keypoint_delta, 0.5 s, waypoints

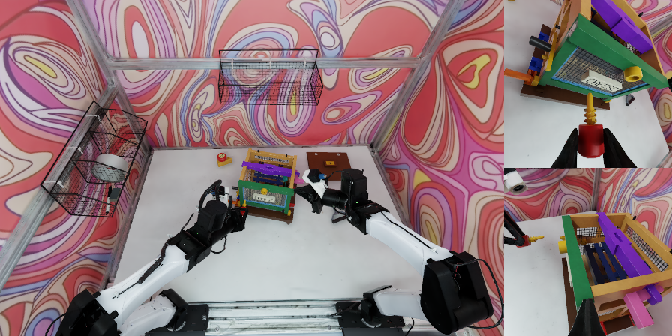R 150 683 456, -83 32 45, 45 -7 89, 0. L -36 720 397, 50 51 70, 80 -59 -14, 21. Camera 905, 0 77 63, 100 1 0

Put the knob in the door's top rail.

R497509497499505494498506495 L528491502506502489542480485
